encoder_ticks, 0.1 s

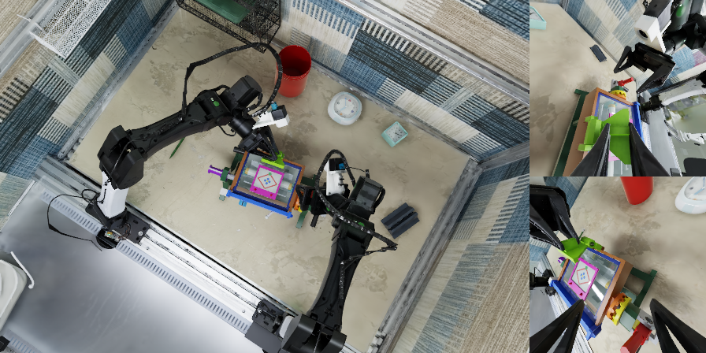R joints 7 95 79 -50 -39 -17, 366 -157 184, 23 66 -72, 58 -68 -44, 87. L joints -22 120 100 -39 66 9, 387 -18 198, -16 -92 -35, -69 -15 71, 23. Camera 163 -126 1189, 16 9 -98, 53 -85 0
2124,3133,2950,1479,1608,1858,87,1795,3419,3190,1607,2804,2145,23

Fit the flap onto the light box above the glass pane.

2124,3133,2950,1479,1608,1858,88,1796,3419,3181,1618,2801,2146,0
